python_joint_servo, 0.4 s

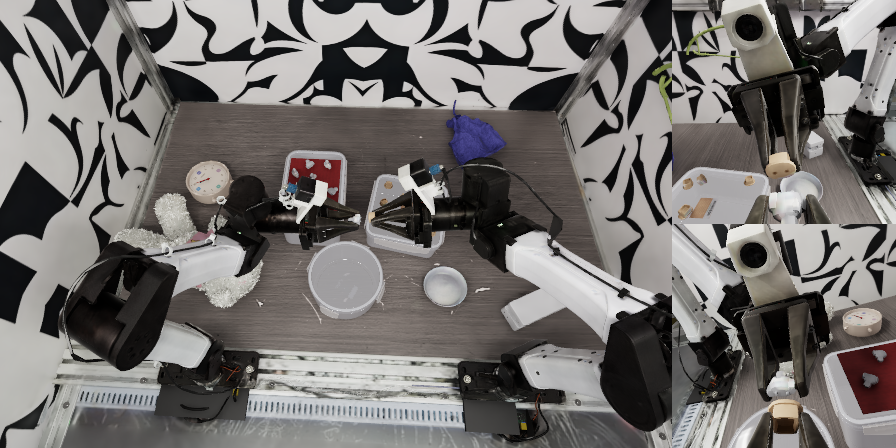R joints 25 76 44 11 -63 -4, 237 -25 243, 0 99 -16, 97 -4 -25, 13. L joints -24 84 32 58 65 -3, 235 23 234, -2 -100 3, -100 2 -1, 20. Camera -99 29 843, 47 3 -88, 5 -100 -1
right.servo_j([0.431, 1.332, 0.769, 0.190, -1.103, -0.078])
right.gripper.move(0.013)
left.servo_j([-0.424, 1.468, 0.560, 1.008, 1.143, -0.053])
left.gripper.move(0.020)

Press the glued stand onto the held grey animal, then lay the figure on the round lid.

right.servo_j([0.433, 1.337, 0.770, 0.201, -1.096, -0.080])
right.gripper.move(0.000)
left.servo_j([-0.422, 1.473, 0.567, 1.011, 1.136, -0.055])
left.gripper.move(0.000)
